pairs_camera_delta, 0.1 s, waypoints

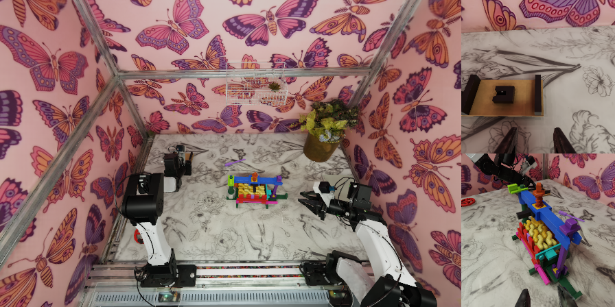R 275 168 762, -83 -18 52, 49 -68 54, 23. L -229 42 1029, 10 -35 93, 99 7 -8, 36. Camera 885, -2 -63 -78

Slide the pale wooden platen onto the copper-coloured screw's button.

R: position x=+0 y=+1 z=+0 rotation rx=-0.2 ry=-0.1 rz=+0.1 | L: position x=+0 y=+1 z=+2 rotation rx=-0.1 ry=+0.3 rz=+0.0 grip=-1
